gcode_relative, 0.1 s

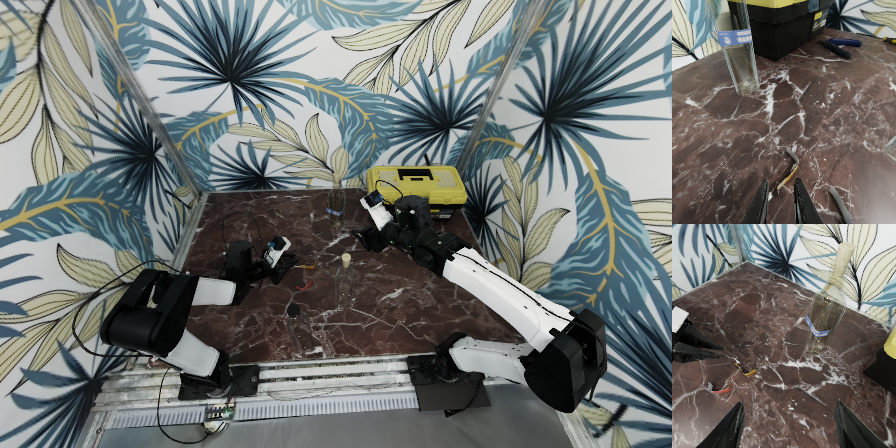R 320 -100 254, 66 56 -50, 64 -77 -2, 64. L 324 117 93, 51 -77 -37, -83 -55 1, 18. Camera -118 2 813, 63 -3 -78, -5 -100 0

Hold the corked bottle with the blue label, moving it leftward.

T1 G91 G1 X7.9 Y2.5 Z-1.5 A0.3 B-0.1 C-0.6 S64.7
T2 G91 G1 X0.8 Y0.6 Z0.3 A0.0 B0.0 C0.0 S18.8
